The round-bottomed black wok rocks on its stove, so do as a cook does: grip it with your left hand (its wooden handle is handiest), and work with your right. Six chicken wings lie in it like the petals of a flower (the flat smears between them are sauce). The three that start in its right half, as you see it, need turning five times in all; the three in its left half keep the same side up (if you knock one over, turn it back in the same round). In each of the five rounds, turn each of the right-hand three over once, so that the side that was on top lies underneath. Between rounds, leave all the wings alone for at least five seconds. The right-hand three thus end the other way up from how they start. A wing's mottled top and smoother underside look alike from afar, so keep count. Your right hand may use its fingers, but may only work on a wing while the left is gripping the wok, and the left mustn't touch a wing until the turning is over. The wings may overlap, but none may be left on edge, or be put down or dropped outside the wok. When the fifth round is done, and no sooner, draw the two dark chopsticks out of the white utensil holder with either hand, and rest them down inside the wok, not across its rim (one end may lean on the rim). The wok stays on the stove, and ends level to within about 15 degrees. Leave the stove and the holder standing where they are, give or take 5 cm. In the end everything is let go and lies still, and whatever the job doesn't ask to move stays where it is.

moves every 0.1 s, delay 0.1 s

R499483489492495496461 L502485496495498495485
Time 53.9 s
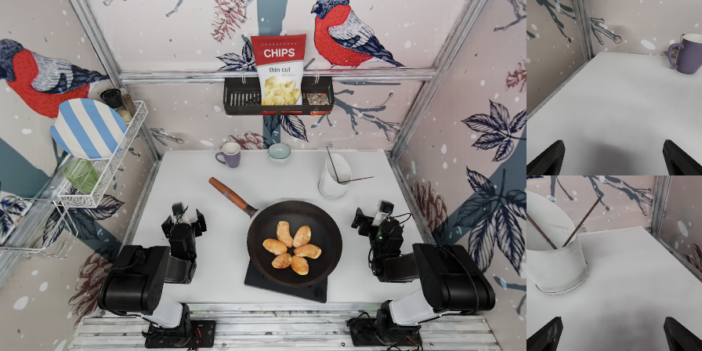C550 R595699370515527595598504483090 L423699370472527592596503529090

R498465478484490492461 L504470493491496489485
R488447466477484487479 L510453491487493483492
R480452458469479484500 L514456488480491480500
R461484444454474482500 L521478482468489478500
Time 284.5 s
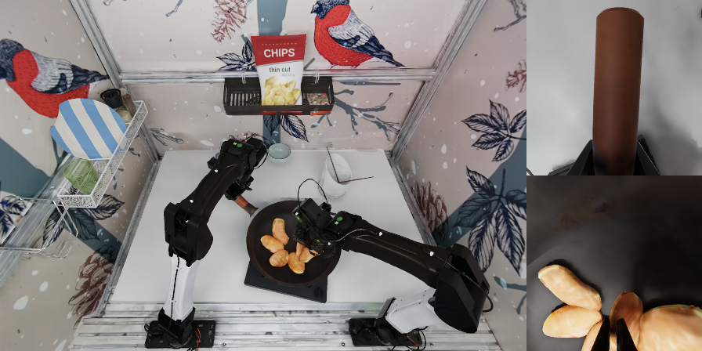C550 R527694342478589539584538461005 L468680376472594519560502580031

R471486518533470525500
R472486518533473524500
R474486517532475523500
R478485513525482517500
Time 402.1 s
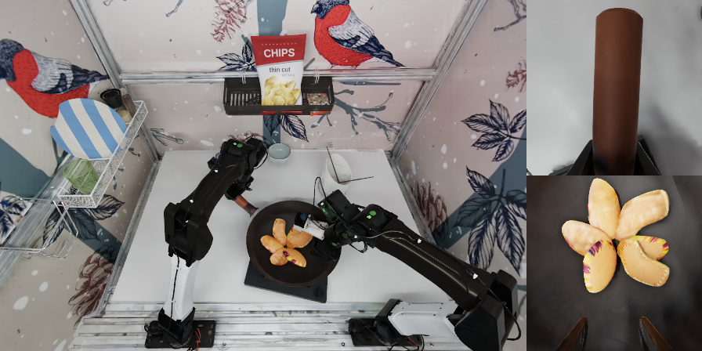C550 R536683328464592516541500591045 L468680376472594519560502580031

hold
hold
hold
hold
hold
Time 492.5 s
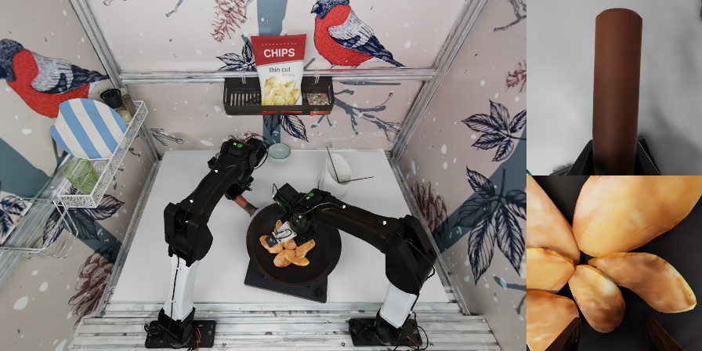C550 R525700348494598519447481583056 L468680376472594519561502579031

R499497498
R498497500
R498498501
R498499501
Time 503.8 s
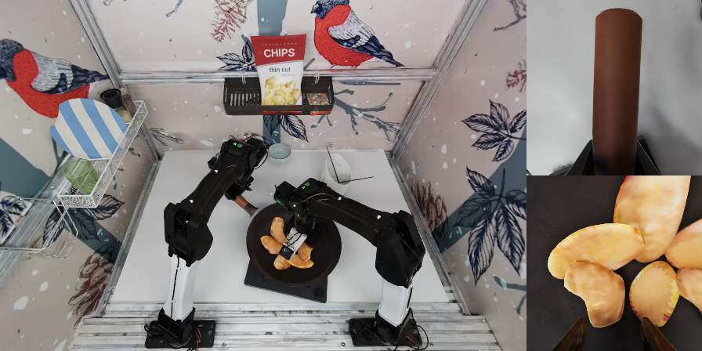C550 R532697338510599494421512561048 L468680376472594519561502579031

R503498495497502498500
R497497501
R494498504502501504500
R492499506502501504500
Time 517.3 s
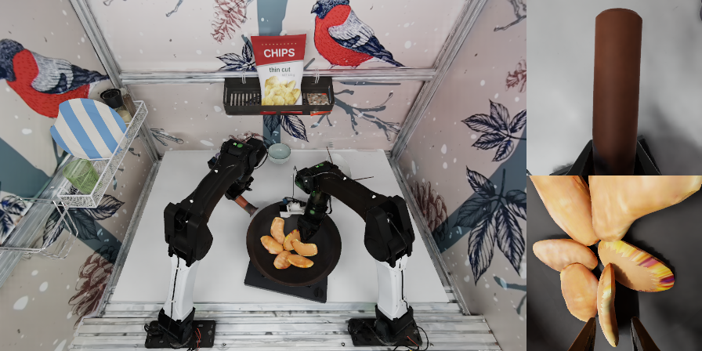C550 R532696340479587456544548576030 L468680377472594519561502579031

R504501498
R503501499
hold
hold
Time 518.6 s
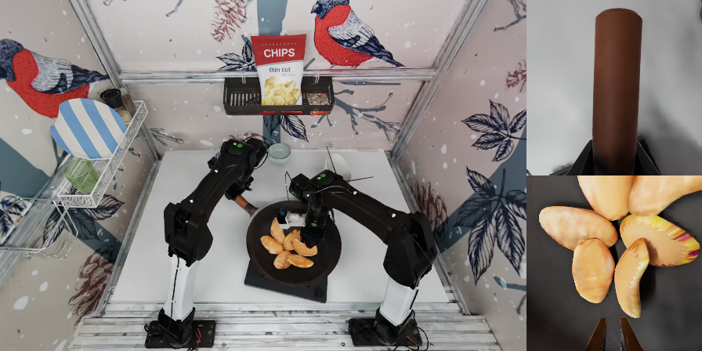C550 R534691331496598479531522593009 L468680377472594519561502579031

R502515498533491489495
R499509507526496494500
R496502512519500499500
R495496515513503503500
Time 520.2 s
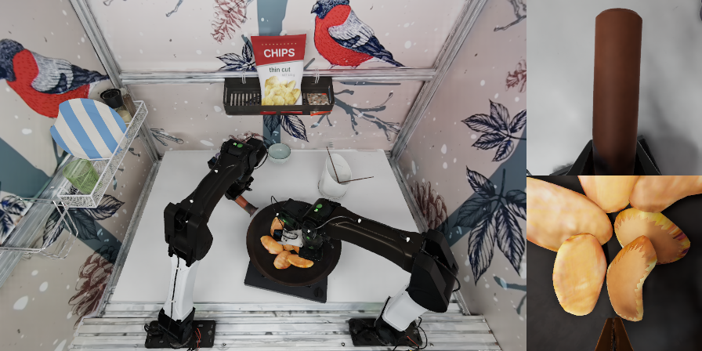C550 R535695329508599511522487597000 L468680377472594519561502579031

hold
R502506495
R503512492
R504517494
R503517499
R501514504
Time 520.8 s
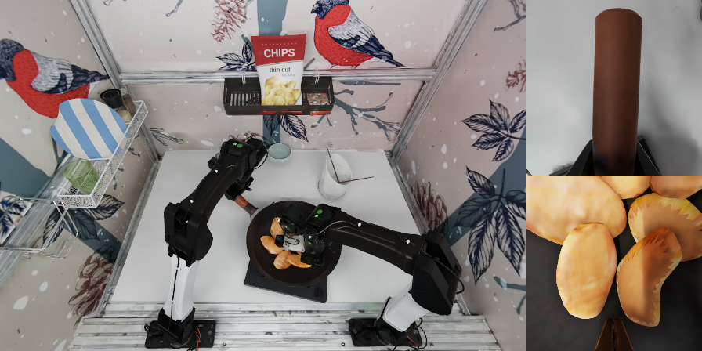C550 R537699326510599510521488597000 L468680377472594519561502579031

R501512506501499502500
R503506511500490501500
R506502515500481500500
R508499519499473498500
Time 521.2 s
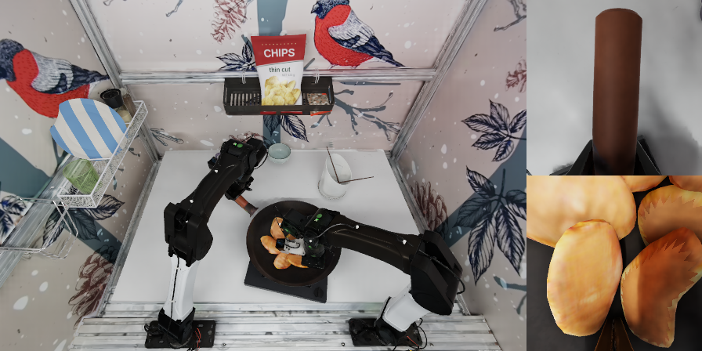C550 R537702326510599510519488598000 L468680377472594519561502579031

R509498520499468497500
R508498521498465496500
R506497523499464496500
R503496525499463496500
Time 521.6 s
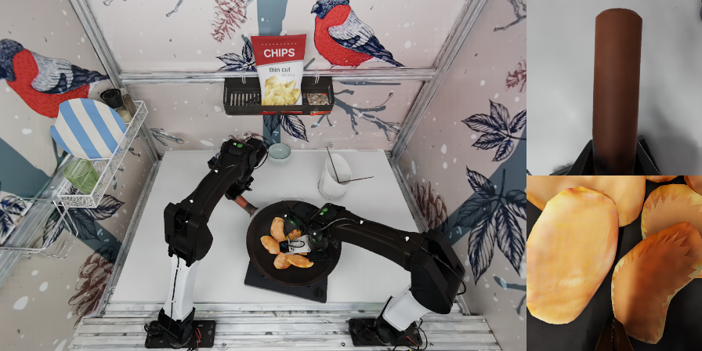C550 R541702332509599511489490599000 L468680377472594519561502579031

R500496527499462496500
R498497525499466496500
R498500521498470496500
R497498511498483497500
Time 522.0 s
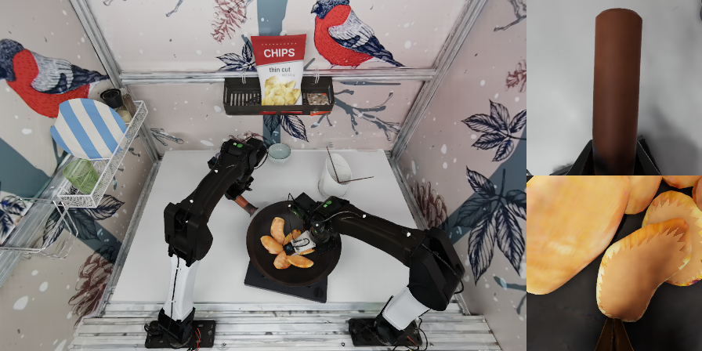C550 R542700337508599514461490592000 L468680377472594519561502579031

R496494503499495499500
R494487494499508500500
R494482486499517501500
R489483482495525503540
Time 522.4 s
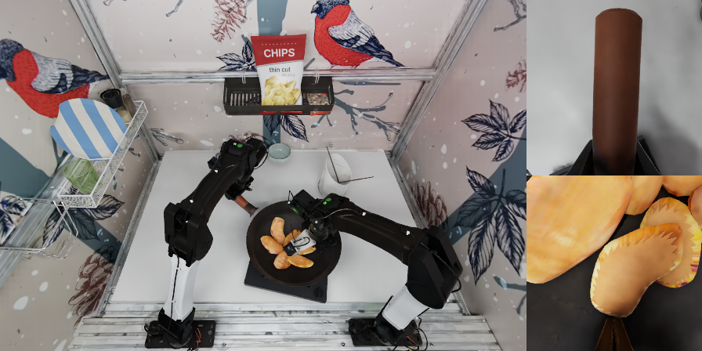C550 R541698339508599515453491588000 L468680377472594519561502579031

R486486482491530505540
R483491481487536506530
R479498478482540506507
R477506474479542504500
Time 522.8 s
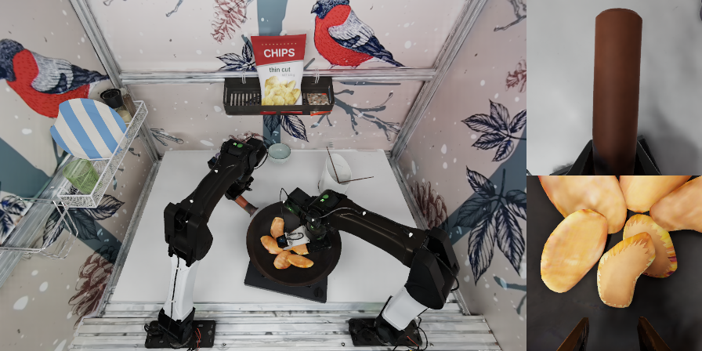C550 R537693335505599511475490596043 L468680377472594519561502579031

R476510472477543503500
R476511473478542501500
R477511475479540501500
R483507482484528500500
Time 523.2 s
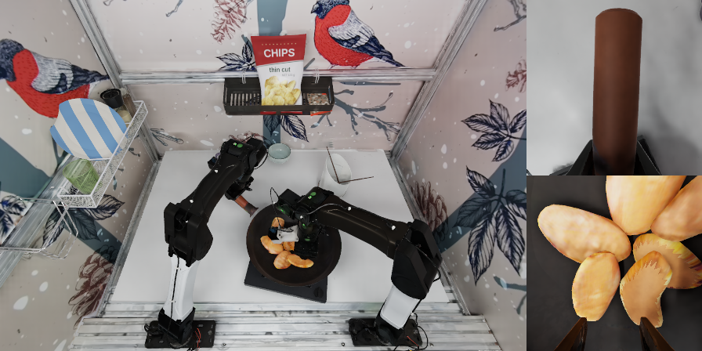C550 R529695328501600491518509598046 L468680377472594519561502579031

R489504488489518500500
R493501493492509500500
R494501495494505500500
R495501496495503500500
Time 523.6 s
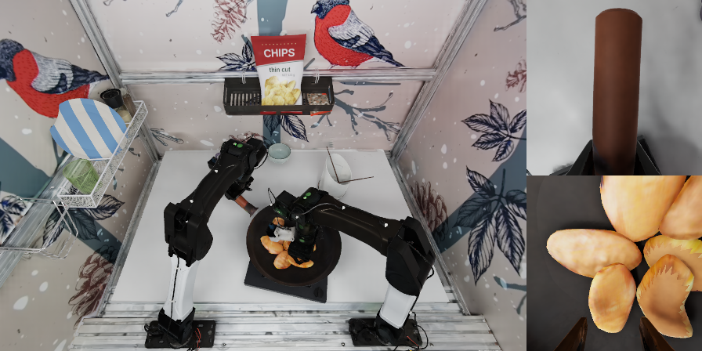C550 R527696325499599483535516592046 L468680377472594519561502579031

R496502497496502500500
R497502498496501500500
R498501498
hold
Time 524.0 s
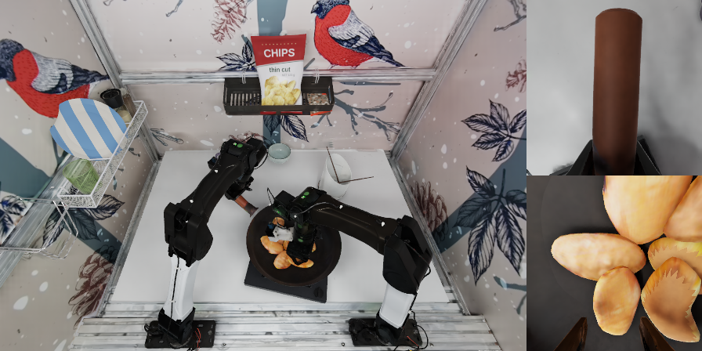C550 R526697325498598480537519591046 L468680377472594519561502579031

hold
hold
hold
hold
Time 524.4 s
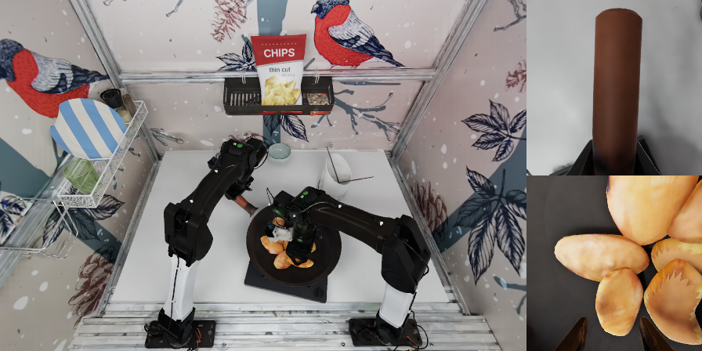C550 R525697324498598478537521590046 L468680377472594519561502579031

R500503501501500499500
R499506502
R499507502
R499508501
R500510500
R501513498
R502516496
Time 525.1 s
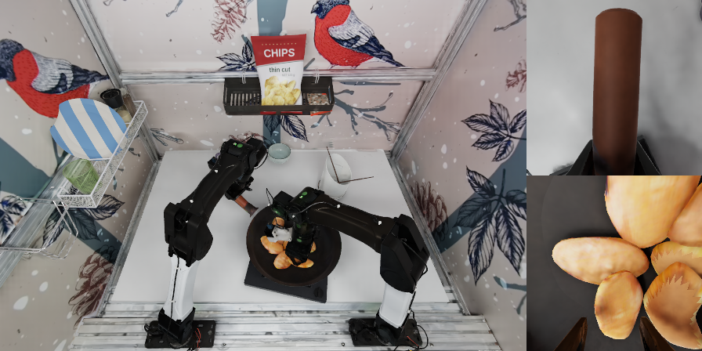C550 R525698325498598478538521590046 L468680377472594519561502579031

R502517496
R501515497
R501514498
R501512498
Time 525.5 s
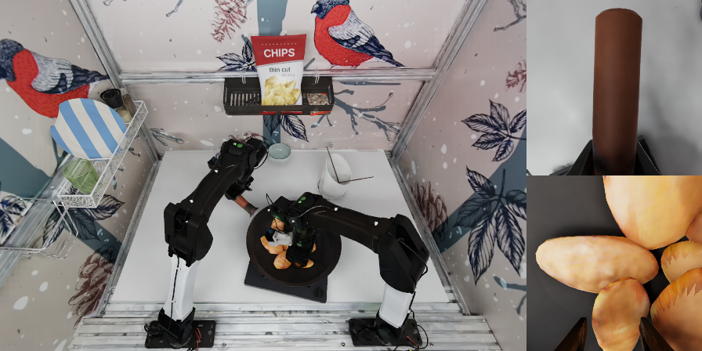C550 R526702323500597477538521590046 L468680377472594519561502579031

R500510498
R501508498
R501506498
R501504498
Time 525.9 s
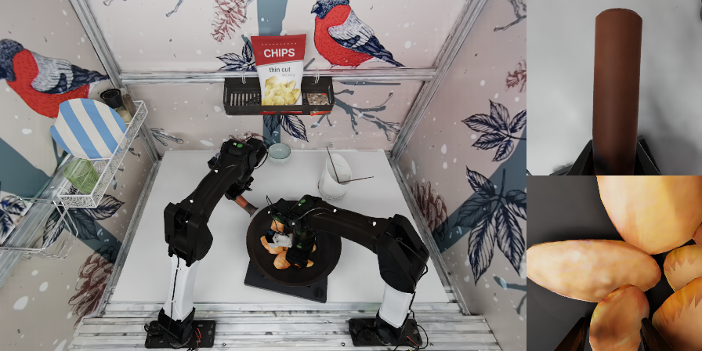C550 R526704323499598478538521590046 L468680377472594519561502579031

R501504498
R501503497
R501503497
R501502497
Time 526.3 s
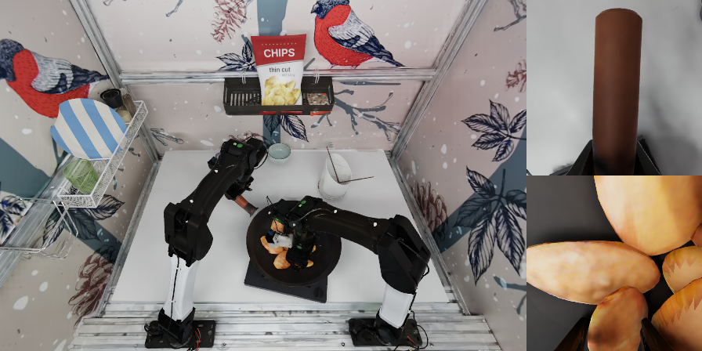C550 R526705323498598479538520590046 L468680377472594519561502579031

R501502497
R501502497
R501502497
R501502498
R501502498
R501502497
R501502498503498497494
R501501498508497495494
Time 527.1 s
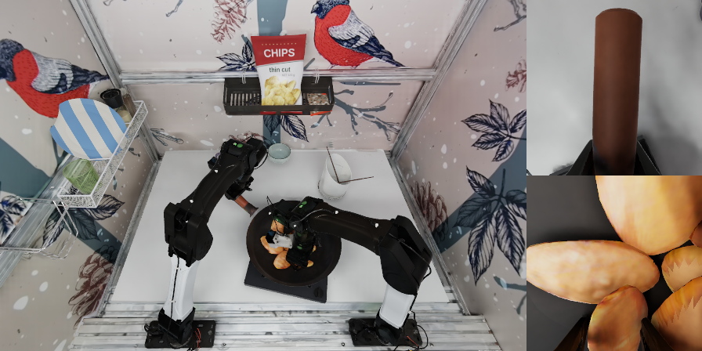C550 R526705323498598481538519591045 L468680377472594519561502579031

R502502500512496494488
R504503502513497493492
R505504503513498493488
R507505505512499492490
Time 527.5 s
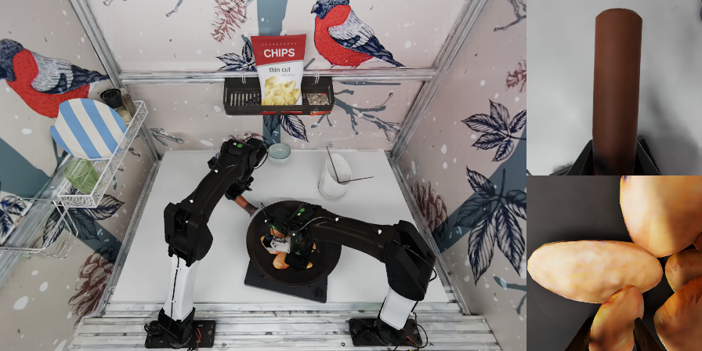C550 R525704322502600493533506594033 L468680377472594519561502579031

R507505506509500493488
R508506506506501494488
R508505506503501496488
R508505506501501496488
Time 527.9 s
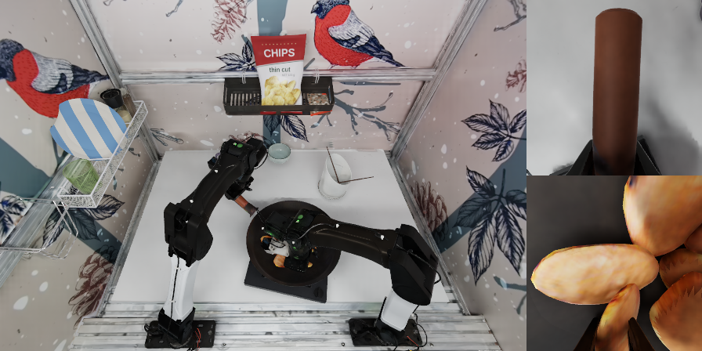C550 R525704323505600503531496595023 L468680377472594519561502579031

R508507504499502496488
R508509502498502496489
R507503504498502496490
R506498505498502496494
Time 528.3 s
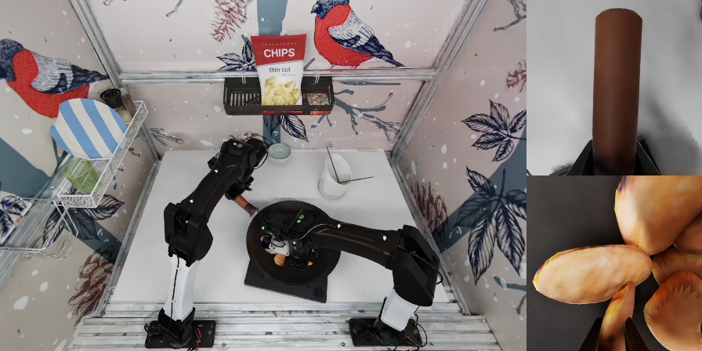C550 R525703324505600505531493595018 L468680377472594519561502579031

R505489508497502496494
R503482509497502496491
R503483508497501497494
R503488506498501498493
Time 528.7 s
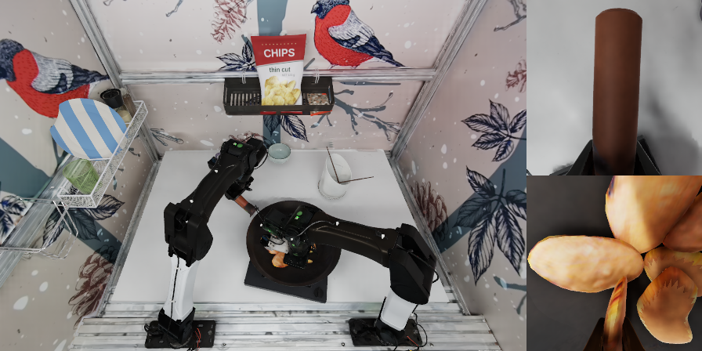C550 R525701325508600505531493595013 L468680377472594519561502579031

R504493505498501499494
R502493506499501500494
R501493507500500500495
R500493507500500500504
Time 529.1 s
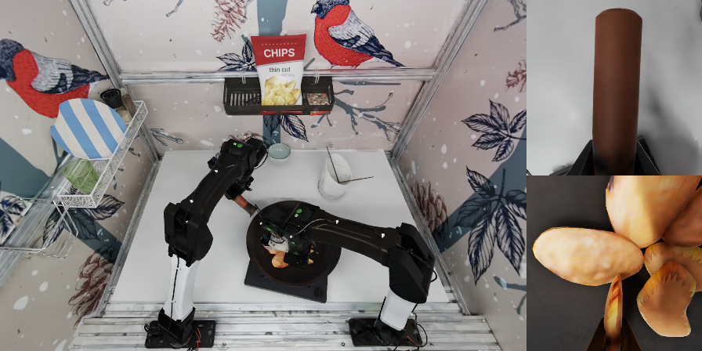C550 R525699324509600503531494595010 L468680377472594519561502579031

R500494507
R500496507
R500498505
R499499503
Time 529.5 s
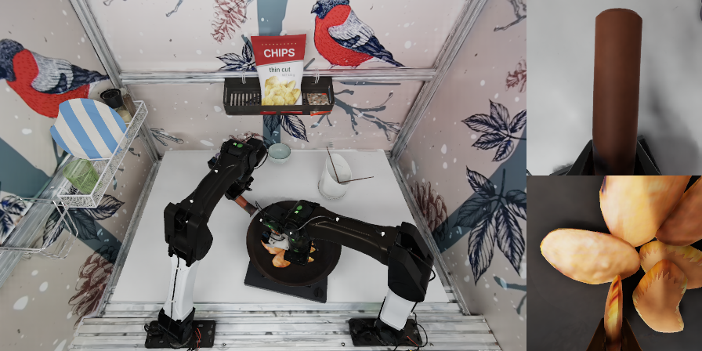C550 R526698325509600502532495595010 L468680377472594519561502579031

R499499502
hold
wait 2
R499498501496509506500
R498496500491517512500
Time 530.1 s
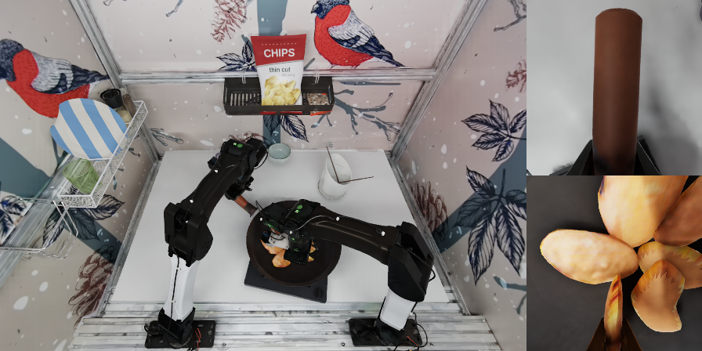C550 R525698326509600502532495595010 L468680377472594519561502579031

R497493499485527518500
R494491495481532522500
R491489489477535523500
R490488484473537523500
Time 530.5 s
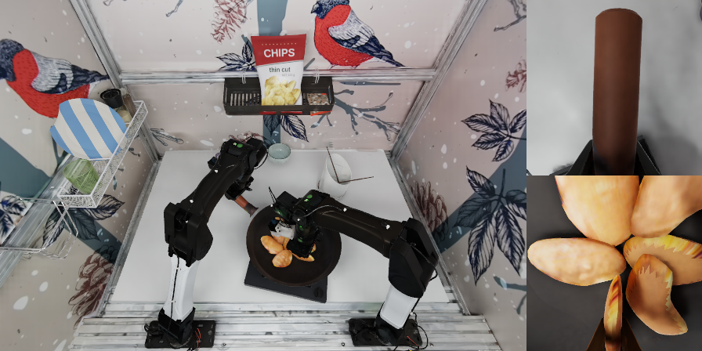C550 R526697328495599488554513583010 L468680377472594519561502579031

R489491482470536522500
R489493481468535521500
R488495483468532518500
R487494486469529517500
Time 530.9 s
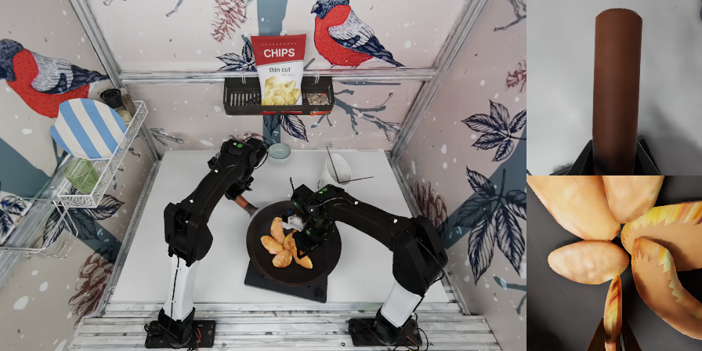C550 R526697326473592470573540556010 L468680377472594519561502579031

R488499486477521515500
R490507484482514513500
R492510484489508510500
R492507488494505508500
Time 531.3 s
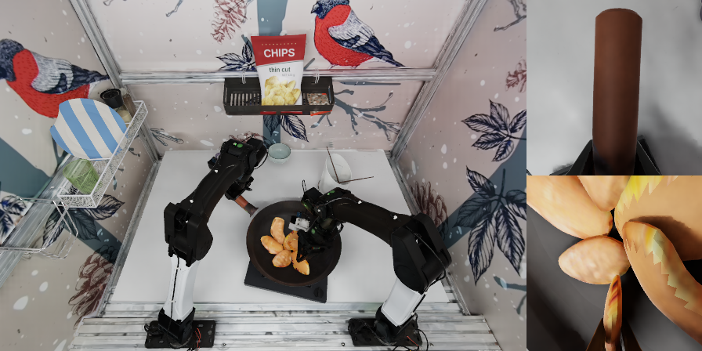C550 R525698323454579459577559526010 L468680377472594519561502579031

R495504490496502504514
R497502491497500502507
R501495498497500501500
R504487505
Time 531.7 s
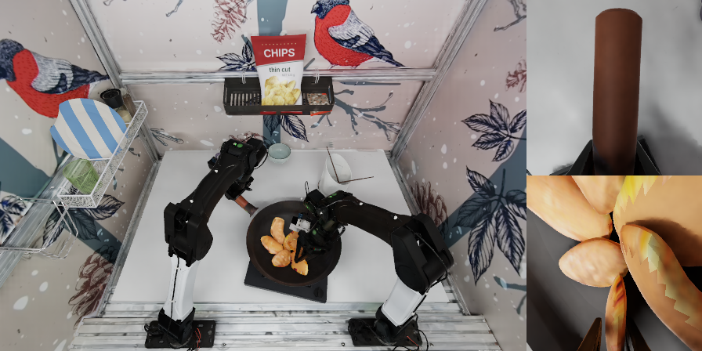C550 R524699323448575458574563521020 L468680377472594519561502579031

R508488508
R512492509
R511495504499498499505
R508493502500496496505
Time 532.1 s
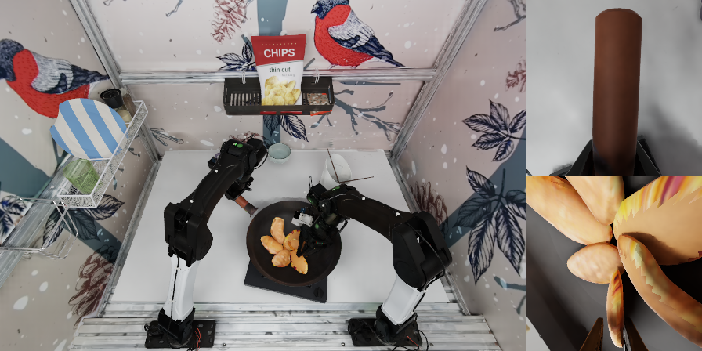C550 R527696327447574459574564520018 L468680377472594519561502579031

R504487501513493497527
R503483499525491498524
R505480495537488497512
R505475495546485496500
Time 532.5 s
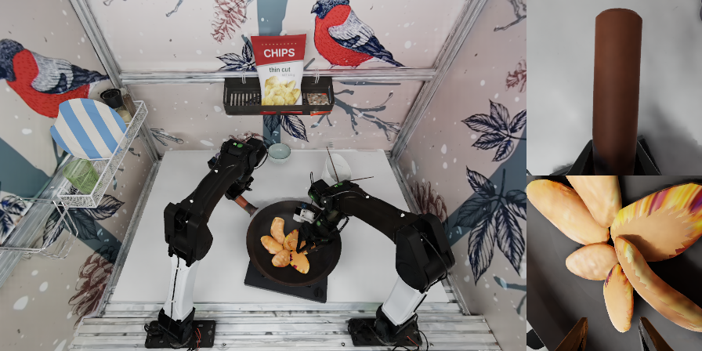C550 R528693328452581466575558531045 L468680377472594519561502579031

R508477499549484493500
R511482503550485490500
R515489505546486487500
R517492506544487485500
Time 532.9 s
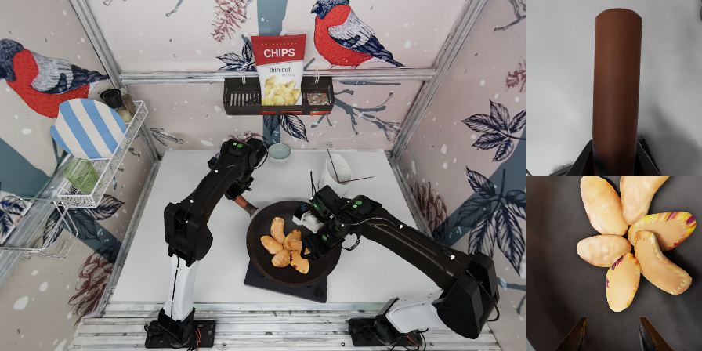C550 R531685323461592498569531566045 L468680377472594519561502579031

R512495509531492489500
R507497511520497494500
R503499512511500498500
R500501508507500500500
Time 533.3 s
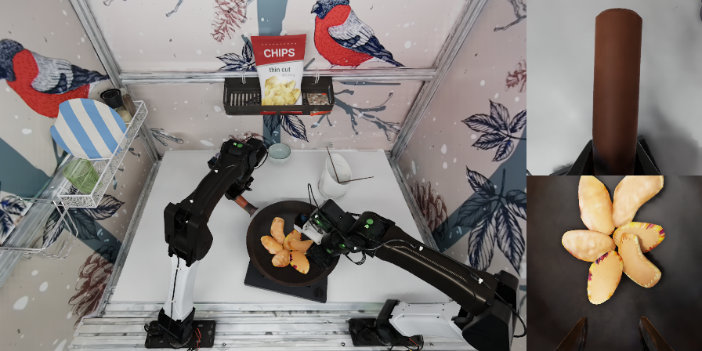C550 R534683323470593520563504577045 L468680377472594519561502579031

R498501505505500501500
R498500504505500502500
R497499502504500502500
R497497501503499502500
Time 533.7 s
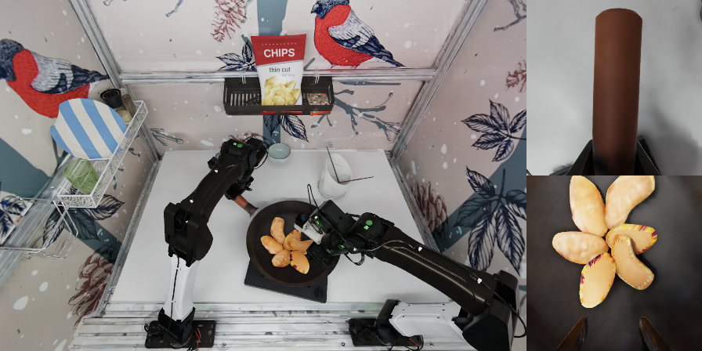C550 R535684325471593523564500577045 L468680377472594519561502579031

R497497500
hold
hold
hold
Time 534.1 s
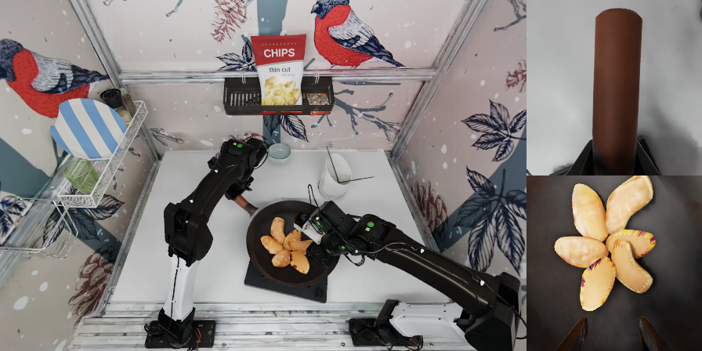C550 R534683325469592526563500578045 L468680377472594519561502579031

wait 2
R510486507500499500495
R520471515500498499495
R534463530501497499500
R542462540502495500500
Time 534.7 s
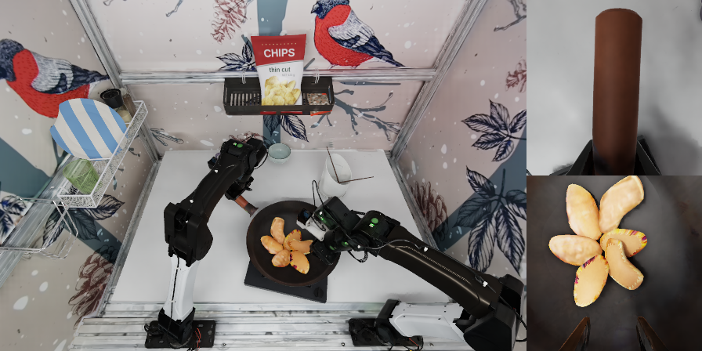C550 R536681327470592526563498578040 L468680377472594519561502579031

R549477544500492498500
R551488545498489497500
R551492549498487498500
R550492552499485500500
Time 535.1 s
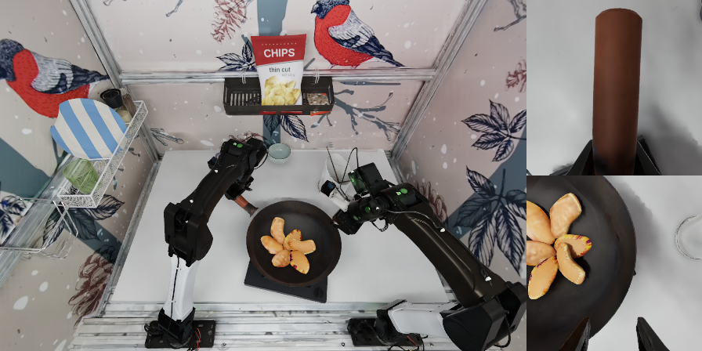C550 R553670344472591532565494575040 L468680377472594519561502579031

R549493554500485501500
R549496554500485501500
R548500553500485502500
R548502552500486502500
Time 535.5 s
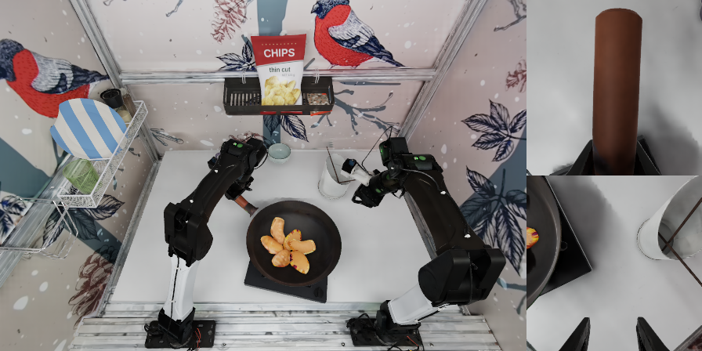C550 R573668364473591531560491579040 L468680377472594519561502579031

R545505548500488502500
R543508545500489503500
R539511539499490503500
R537513536498491504500
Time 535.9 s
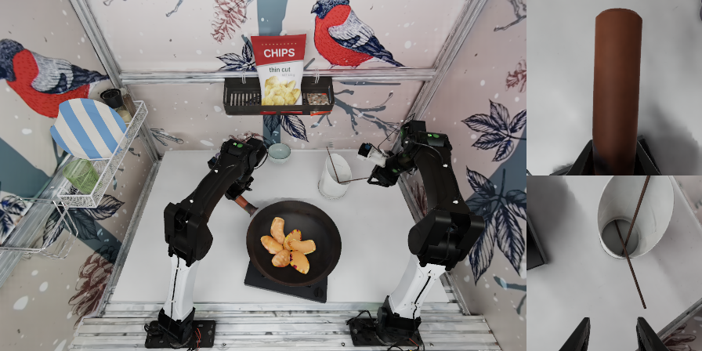C550 R593669387472590532552486584040 L468680377472594519561502579031

R522512518496493504500
R507510502495495505500
R496507488494497506500
R495503489495498506500
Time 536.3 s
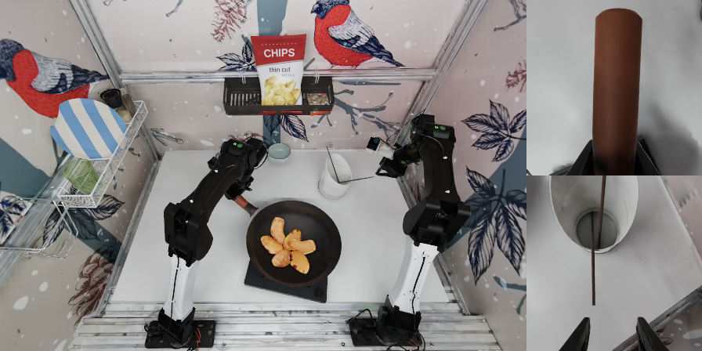C550 R602672396472590533548483586040 L468680377472594519561502579031

R495502493496499506500
R495502493496499505500
R496501496497500504500
R499504498498500503500
